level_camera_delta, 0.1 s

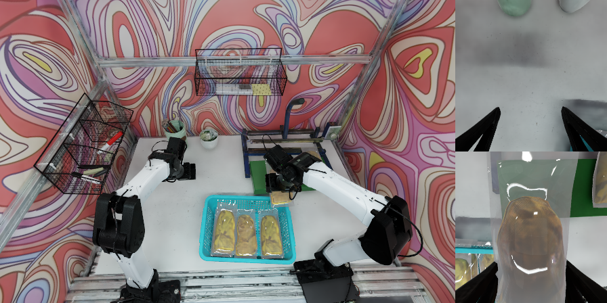R 195 717 443, 3 94 35, 100 -4 0, 77. L -206 753 525, -3 91 42, 100 0 8, 92. Camera 880, -1 75 66, 100 1 0

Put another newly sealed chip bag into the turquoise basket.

R499491470504505497459 L500500500500500500501
